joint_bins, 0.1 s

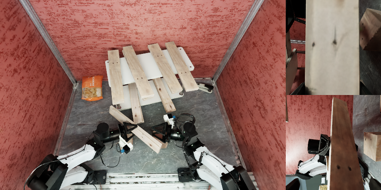R joints 23 58 13 39 -54 86, 194 -74 207, 22 97 -7, -2 -7 -100, 91. L joints -33 72 18 40 38 88, 216 34 179, 28 -94 -17, -22 11 -97, 64. Camera -99 -18 1005, 56 0 -83, -3 -100 -2

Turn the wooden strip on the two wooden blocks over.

130 129 127 133 129 132 254 129 130 127 135 130 129 127
